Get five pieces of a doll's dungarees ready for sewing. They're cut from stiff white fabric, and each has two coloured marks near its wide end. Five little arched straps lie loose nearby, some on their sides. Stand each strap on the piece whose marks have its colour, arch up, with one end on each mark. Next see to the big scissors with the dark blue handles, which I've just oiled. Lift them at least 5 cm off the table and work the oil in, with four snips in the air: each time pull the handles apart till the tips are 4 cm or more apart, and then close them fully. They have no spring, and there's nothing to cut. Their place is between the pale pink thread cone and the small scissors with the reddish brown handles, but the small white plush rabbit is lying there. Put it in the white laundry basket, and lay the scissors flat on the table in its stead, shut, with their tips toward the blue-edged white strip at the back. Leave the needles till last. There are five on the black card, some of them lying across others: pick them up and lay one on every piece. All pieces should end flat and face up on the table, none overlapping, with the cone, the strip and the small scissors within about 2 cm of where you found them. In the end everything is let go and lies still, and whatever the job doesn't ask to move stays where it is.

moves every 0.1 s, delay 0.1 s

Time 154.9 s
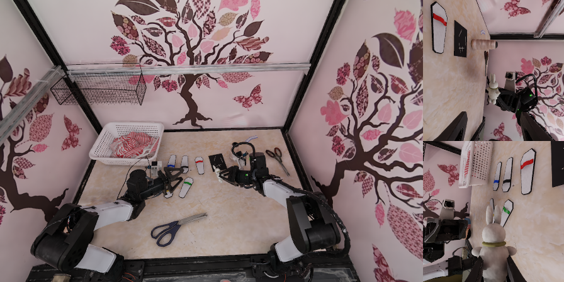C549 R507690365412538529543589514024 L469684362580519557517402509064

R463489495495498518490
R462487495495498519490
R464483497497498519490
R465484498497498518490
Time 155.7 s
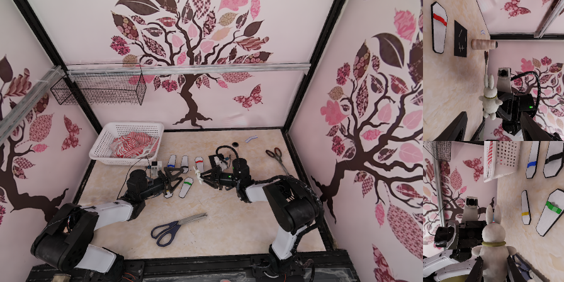C549 R487687362404516520518598505024 L469684362580519557517402509064

R485494501
R488494503502503501490
R490493505502503501490
R490493504502503501490
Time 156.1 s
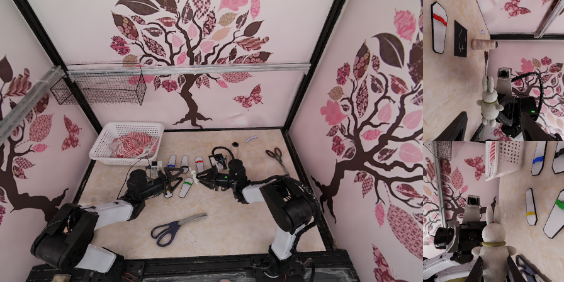C549 R482688361403517520518598504024 L469684362580519557517402509064

R490493505502502501490
R490494504502502501490
R493495504
R496495503
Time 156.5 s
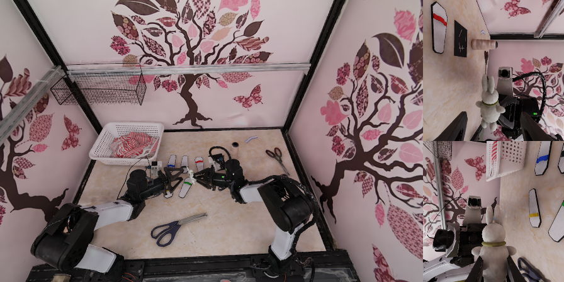C549 R479687361403516520518598504024 L469684362580519557517402509064

R499495504502502501490
R499495504502502501490
R499494503502502501490
R499494503502502501490
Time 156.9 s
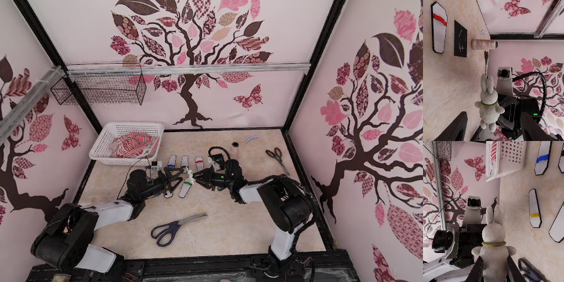C549 R479687361404517520518598504024 L469684362580519557517402509064

R499494503
R499495502
R500496501
R500497500
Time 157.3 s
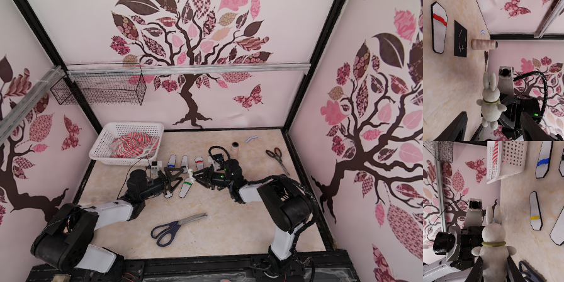C549 R479686362404516522517598505024 L469684362580519557517402509065

hold
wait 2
L506500509501498499500
L512500516502496499500
L515498521502495499500
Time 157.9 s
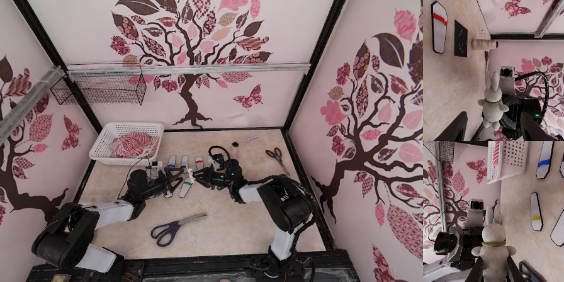C549 R479686362404516522517598505024 L471686363580520556518402510065

L509491519503495498500
L507489515503497498500
L508493511502499498500
L510498509
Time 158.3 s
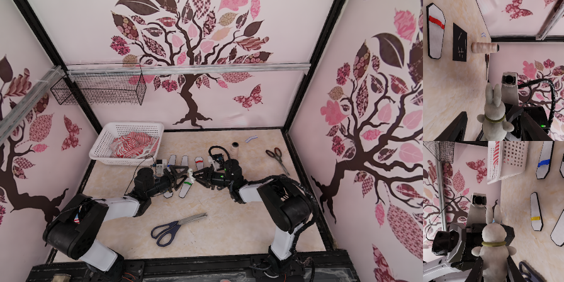C549 R479686362404516522517598505024 L474686367579519558518402508065

L510499508
L509497507500500498500
L508495507
L508494507500501498500
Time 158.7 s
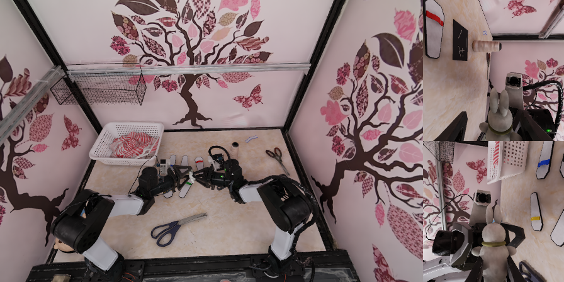C549 R479686362404516522517598505024 L478688368580520557518402509065

L508496507
L505495506
L504496504
L501495503
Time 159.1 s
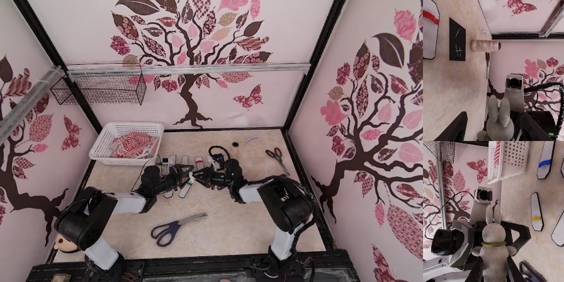C549 R479686362404515522517598506024 L479688369580520556518402508065

L501495503
L501495503
L501496503
L501496503
L501498502
hold
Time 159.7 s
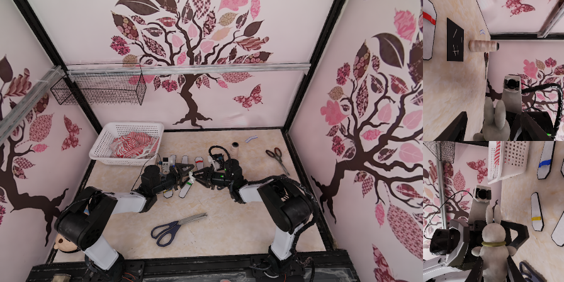C549 R479686362404515522517598506024 L480686370581519556517402508065

hold
hold
L500501500500500500460
L500500500500500500460
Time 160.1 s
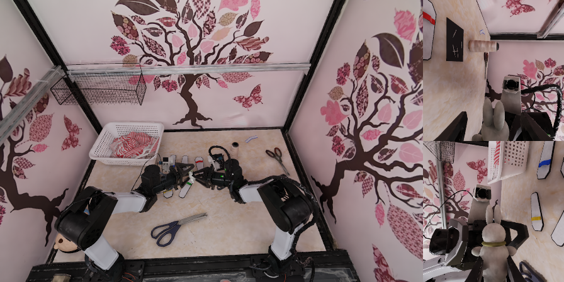C549 R479686362404515522517598505024 L480687370581519556517402509047

L500500500500500500464
L499500500500500500485
L500500500501500500490
L500500499500500500494
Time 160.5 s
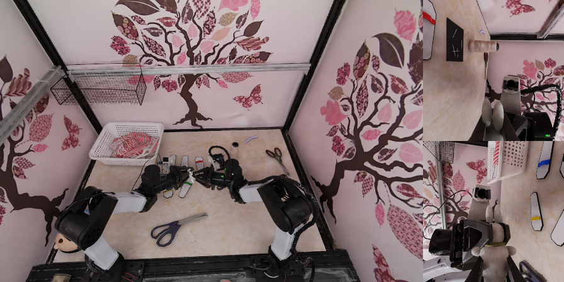C549 R479686362404516522517598505024 L480687370581519556517402509017

L500500499500500500494
L500500500500500500494
L500500500500500500504
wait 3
R500500500501500500524
R500500500501500500524
R500500500501500500517
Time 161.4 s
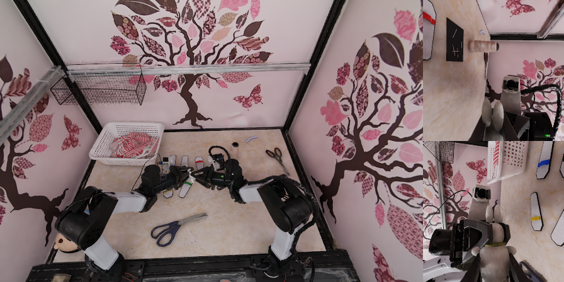C549 R479686362404516522517598505046 L480687370581519556517402509017

hold
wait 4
R510500497
R519498495
R527498492 L491499505501500505500
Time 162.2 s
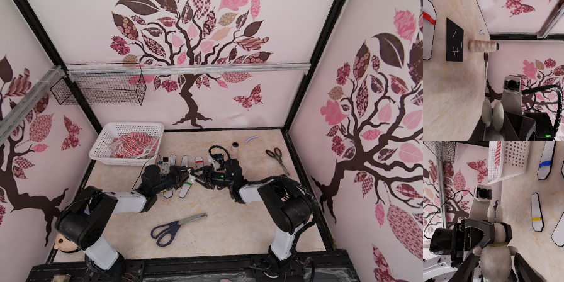C549 R480685361404515522517598507047 L480687370581519556517402509017

R532498492 L483498510502500510500
R519506486496499496500 L472496517503501516500
R504513480493500492500 L463491522504501519500
R495517479492500490500 L465490517504502518500
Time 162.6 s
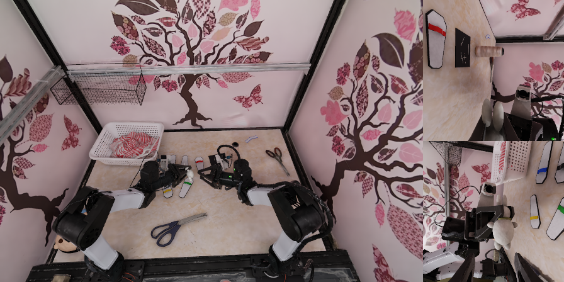C549 R487682360404515525517598509047 L473686376577526558527404508017

R491523477490502486500 L466495513503504519500
R492528477488505482500 L466500511501505520500
R494529480488507481500 L468501510500505518500
R494528480488508480500 L466498512501505519500
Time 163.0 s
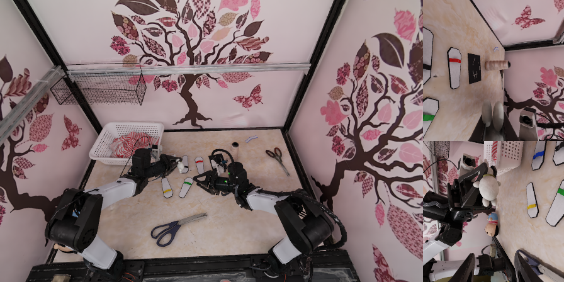C549 R482684351406526523528596504047 L462683384571537560543410504017

R494528482488509479500 L465500511500505520500
R495525485489508480500 L468503510500505518500
R495523485489509480500 L465506511499504519500
R496523484489510479500 L464511511497504520500
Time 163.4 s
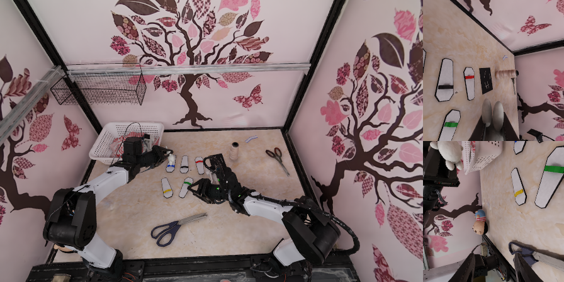C549 R478688344413543524544590496047 L452680390565545561558419499017

R497522484489510480500 L466510511497503518500
R497522483489510480500 L463507513498503519500
R498523483489511479500 L461507513499503520500
R499522485490510480500 L464506512499502519500
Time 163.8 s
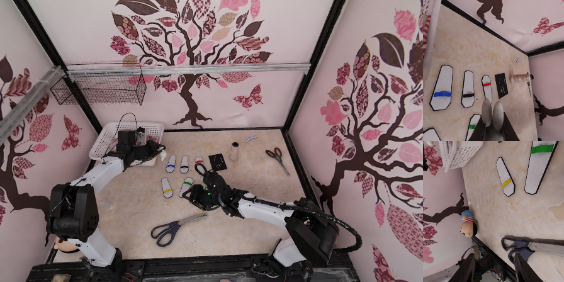C549 R473691337422558525557581488047 L442679397557555561571430497017

R498525482489510478500 L462506513499502520500
R500531482488511476500 L461507513498502520500
R502533484488511476500 L463507513498502519500
R502533481489511476500 L460509513498501519500
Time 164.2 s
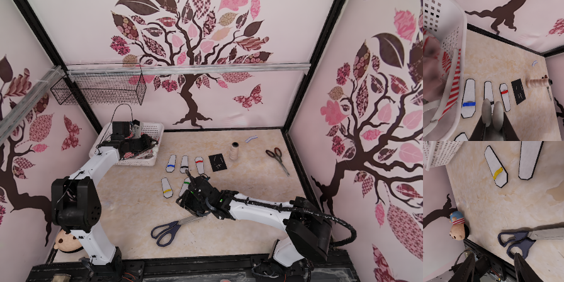C549 R468693330433570524568571481047 L431678404547563562582444495017

R503532481489512475500 L458511513498501520500
R504529482490511477500 L461510512498501518500
R504529481490511476500 L459512513499501519500
R506530481490511475500 L458513514499501520500
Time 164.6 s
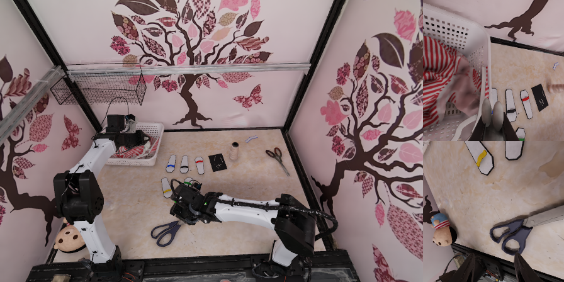C549 R464696323446581521577558473047 L420679411536569563591459494017

R507529482491511475500 L462513513499502518500
R507530479491510474500 L461515515499501519500
R509530478490511473500 L460518515499501519500
R510528481491510475500 L463518515499501518500
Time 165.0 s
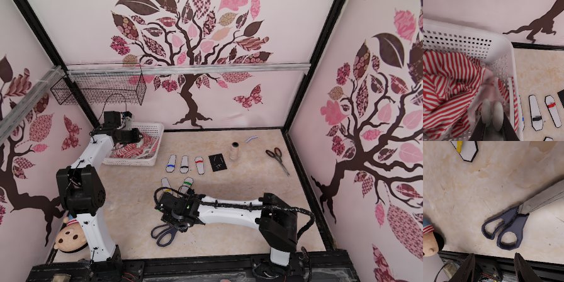C549 R459700317461590518583543465047 L410682417524572565597476492017

R511529479491510473500 L466525515499501519500
R514529479492510473500 L470528514499501519500
R513528480493509473500 L473529515500501518500
R519525486495508477500 L479518512501501513500
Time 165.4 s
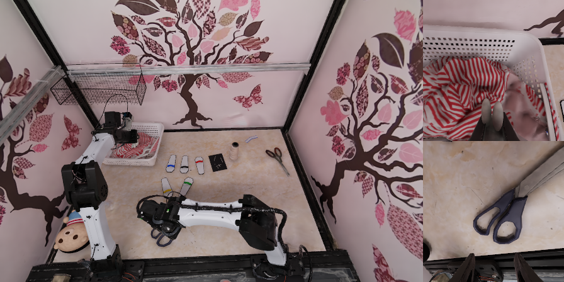C549 R454703310475596512587527458047 L402691422512576564599492491017

R522524491495508479500 L485514511502500508500
R522523494496507480500 L489510510503500505500
R519522494496506481500 L491511509502500503500
R518523494496506482500 L492516507
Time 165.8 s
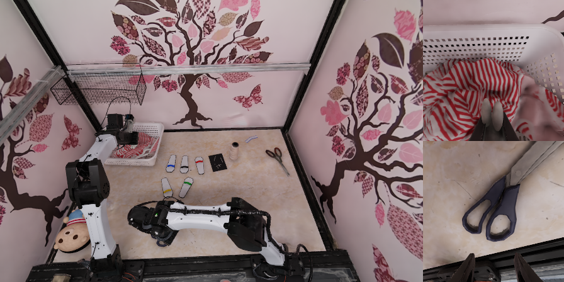C549 R453706308485598510587518455047 L400694425508575566599498490017

R520522494496505483500 L493518504
R519520493496505484500 L494516503
R518519492496504484500 L494514503
R517519492496504484500 L494514502
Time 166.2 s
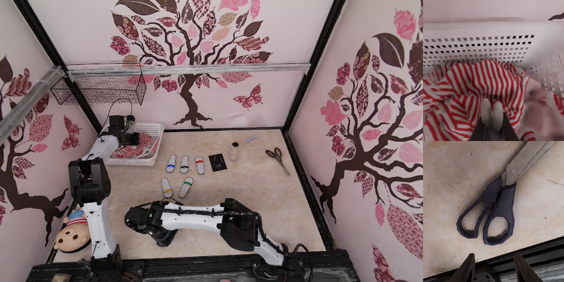C549 R453708307490599509587513452047 L400697426508575566599499490017

R518520493496504484500 L494516502
R519519493497504485500 L494515500
R520517495497503487500 L495513499
R520515496497503488500 L495510498
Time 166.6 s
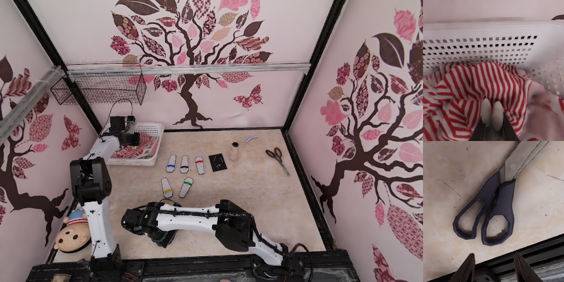C549 R453709306494600508587509451047 L399699428507575566599499490017

R519515497498503488500 L495509497
R519515497498503488500 L495510497
R519515497498503488500 L495510497
R517513497498502490500 L495510497
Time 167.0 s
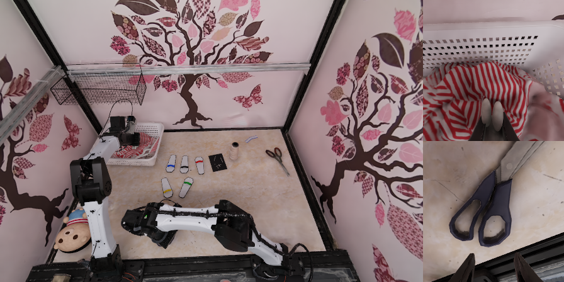C549 R454711306498600507587505450047 L399699428507575566599499490017

R514508498499501492500 L496508497
R509502499499501496500 L497506497
R505500499 L498503498
R502500500 L500502499
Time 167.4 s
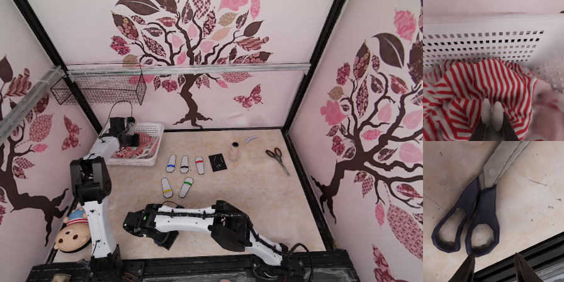C549 R457713305504600506586499449047 L398701427507576565599499490017

hold
hold
hold
R500511500500500500480 L500501499500500500528
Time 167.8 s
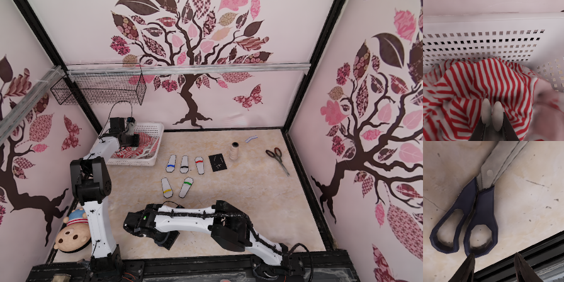C549 R458713305504600505586499449047 L398701427507576565599499490017

R501522501500501500480 L500501499500500500528
R502532501500501500488 L500500499500500500518
R500536502 L500498501
R496526501 L500490498
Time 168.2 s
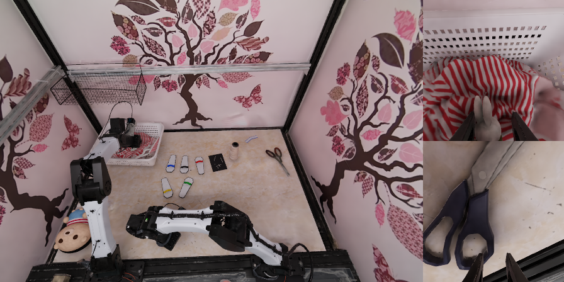C549 R460720305507600505586497449027 L398702427507576564599499490044

R493515502500501503500 L499483495
R494506501501501503500 L499470488
R496503501 L499457482
R497503500 L499457484
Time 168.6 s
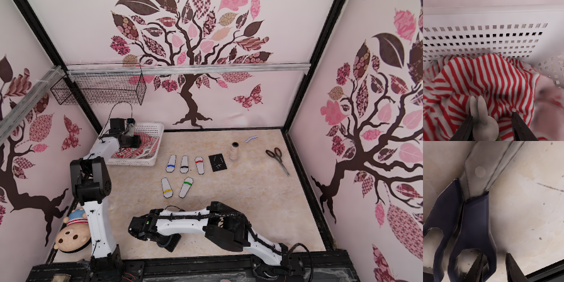C549 R459723305505600505585498448027 L398702425507578563600499490044

R499502501 L500449478503500500500
R499502501 L501450472
L502453467
L502460474
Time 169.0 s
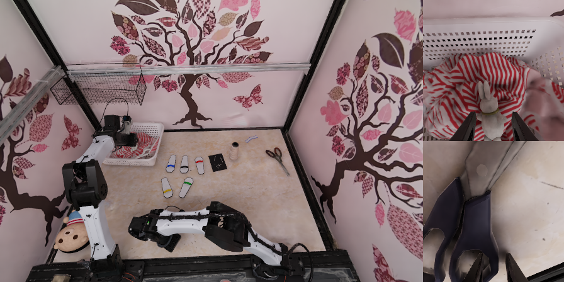C549 R458723305504600505585499448027 L397691419506577564600500491044

L503467476
L504476475
L505481473
L504477477
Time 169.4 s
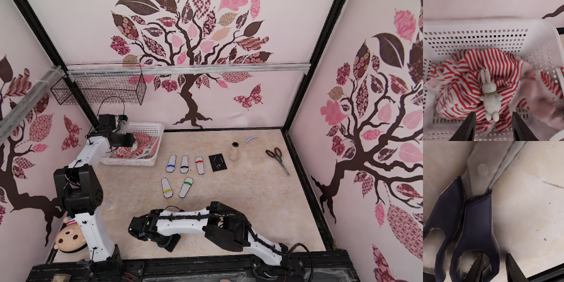C549 R458723305504600505585499448027 L397687413506577563600500491044

L504474482
L503475484503501500500
L504478485
L504480485
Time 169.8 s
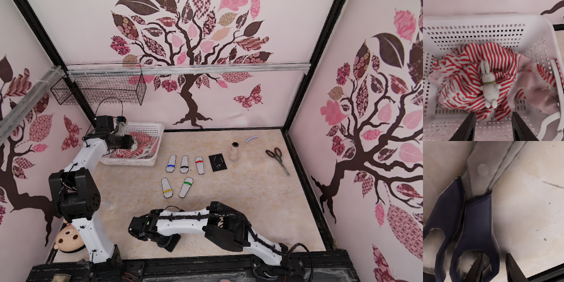C549 R458723305504600505585499448027 L397684409506577564600500491044

L504480485
L503480486
L503480488
L503481491
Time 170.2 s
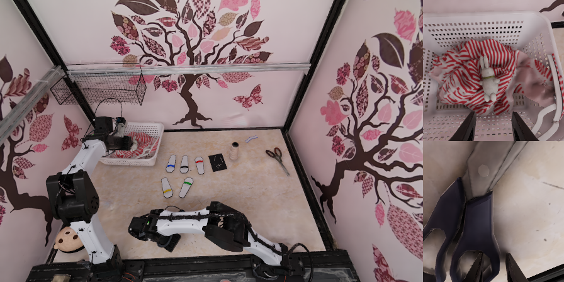C549 R458723305504600506585499448027 L397683407505577563600500491044

L503483493
L503484493
L503484493
L503485494
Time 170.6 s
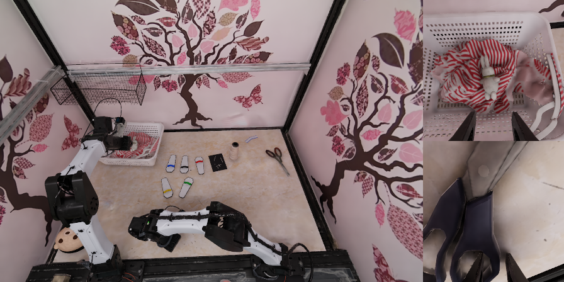C549 R458723305504600506585499448027 L397682406505577564600500491044

L503489497
L502496499
L501502500
L501503501
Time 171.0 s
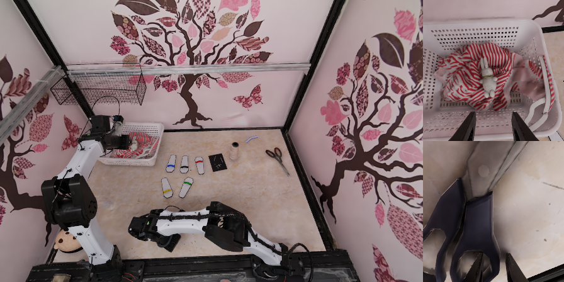C549 R458723305504600506585499448027 L398679405506576565600500490044

L500502501
L500502501
L500502501
L500502501
L500502501
L500502501
hold
L500502501
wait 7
R500500500500499500473
R500500500500499500473
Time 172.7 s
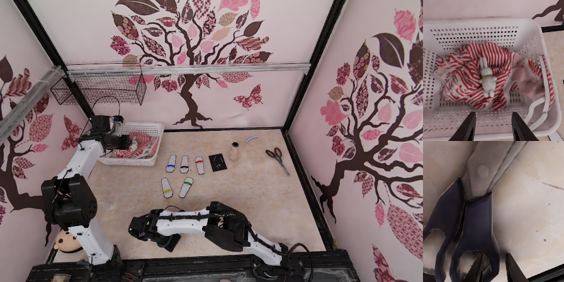C549 R458723305504600506585499448012 L398679405506576565600500490044

R500500500499499500488
R500500500499500500488
R500500499499499500488
hold
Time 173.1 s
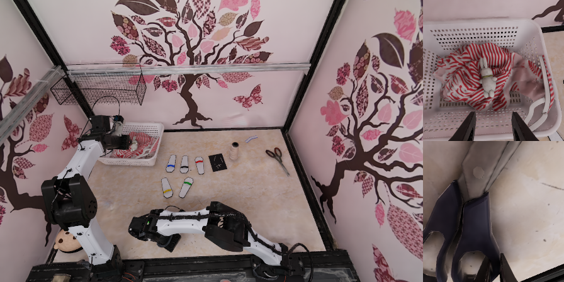C549 R458723305504600506585499448012 L398679405506576565600500490044

hold
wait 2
R497487500500500502490 L500500500500500500496
R495474500501499504490
R495474500501500504490
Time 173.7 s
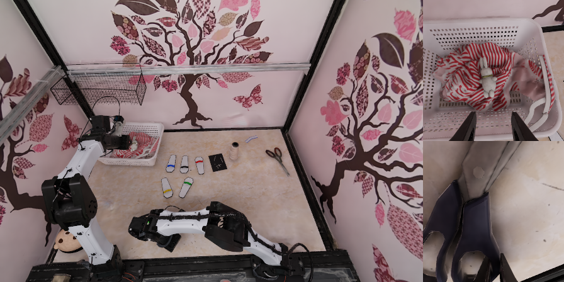C549 R459723305505600505586498448012 L398679405506576565600500490041

R494475501501500504490
R491476503502501506490
R489477504502501507490
R488478504502501507490
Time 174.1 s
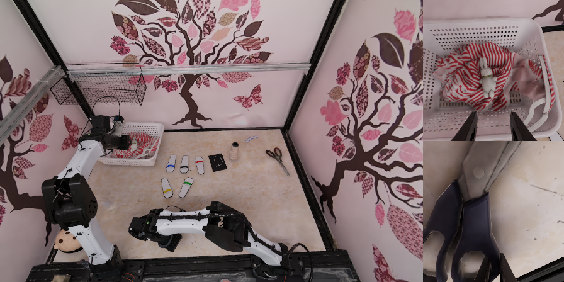C549 R460723304507600504586496449012 L398679405506576565600500490041

R488478504502501507490
R490464503502496507490 L509501495500500495500
R493453503502490505490 L518503491499499490500
R497458502502491504490 L517502491499499490500
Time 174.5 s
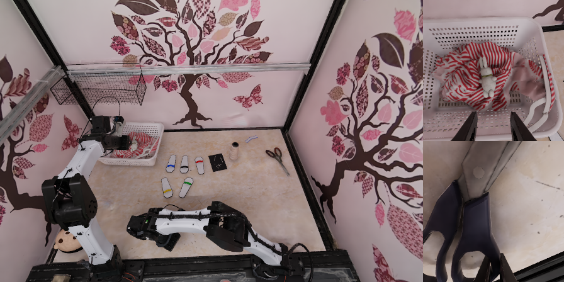C549 R458718305504600505587499451012 L399682404508577563600497491041

R503456509502487503490 L525494488501499486500
R512458515502484501490 L534488485503499483500
R514461518502484500490 L538487483503500482500
R517465529502483501490 L541483482504500481500
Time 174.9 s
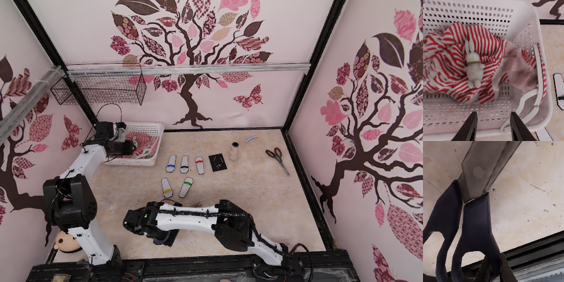C549 R459707307502600505593500464012 L406687398517578560598483493041

R519470536503481502490 L541481484505499479500
R519476536503481501490 L538483484504499480500
R521483538503480501490 L540484484504499479500
R523489538503478500490 L541484484504498478500
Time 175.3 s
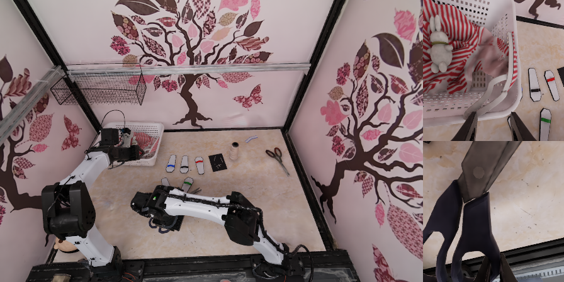C549 R464699317500600506598501479012 L417688393530574560594466495041

R522493536503479500490 L539484484504498479500
R520492539504479501490 L540483485504499479500
R519491540504478502490 L541482486505499478500
R516490538504479503490 L538483487505499479500
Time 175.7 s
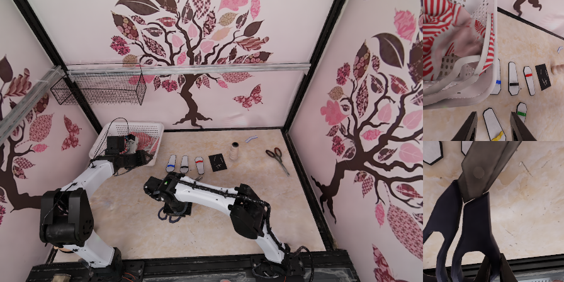C549 R472699328502600505600498497012 L428690386542569559586449498041

R516490540505478503490 L539483485504499478500
R517490541505477503490 L540481486504498478500
R515491538504478503490 L537481487505498479500
R516490539504478503490 L539481487505498478500
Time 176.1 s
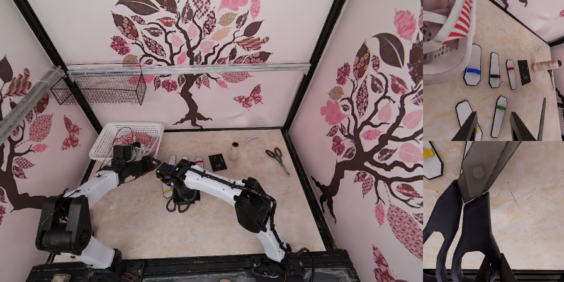C549 R479698339502600505599497516012 L440693380554561558575433501041

R516489541504478503490 L538481488505498477500
R514488538504479504490 L536480489505498478500
R513489540504478504490 L537479489505498478500
R513491541504477504490 L539477488506498477500
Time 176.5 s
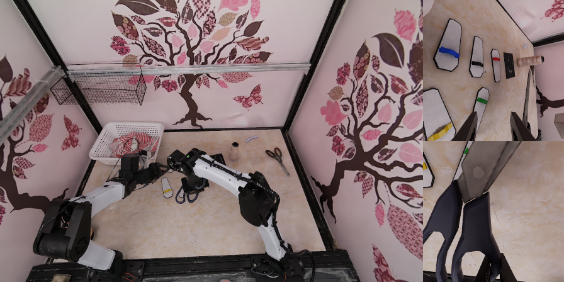C549 R486696351501600506594497533012 L451695374563551559561421504041

R510493538503478504490 L536477489506498478500
R512497539502478503490 L536477489506498477500
R511502538500478502490 L533476492506496477500
R509507536499479501490 L531479493506496479500
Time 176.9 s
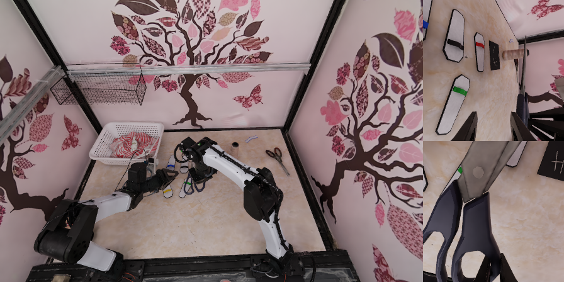C549 R493692362499600509586496550012 L463695367572538558544411504041

R504510525498484501490 L521482498505496484500
R502510520498486501490 L516483501505496489500
R501507516498487502490 L514482501505496493500
R500506518499489503490 L514487499504497496500
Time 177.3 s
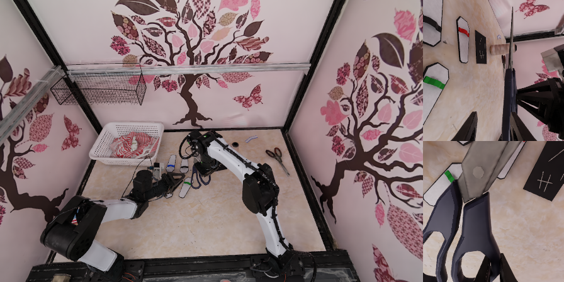C549 R496693369500600507578495562012 L469694365575529560534406504041

R501506518499491503490 L513492497503498497500
R500507517499493503490 L509494499502497498500
R498508515499493503490 L507495499502497499500
R497508513499494504490 L507495499502497499500
